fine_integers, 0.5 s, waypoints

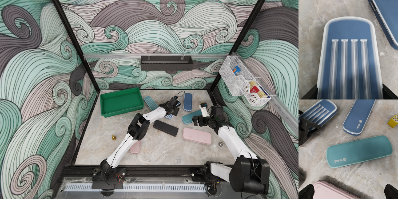R 330 -305 148, 66 12 -74, 18 -98 0, 93. L 490 -142 39, 60 -33 -73, -50 -87 -1, 74. Camera -128 50 895, 65 1 -76, 1 -100 -1
33000,-30471,14771,-28633,-2543,-10958,9344,48994,-14177,3874,26700,-7179,10584,7422

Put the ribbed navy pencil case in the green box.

34756,-27803,14533,-28648,-2539,-10916,9344,50402,-8696,10021,26971,-5980,11186,3362
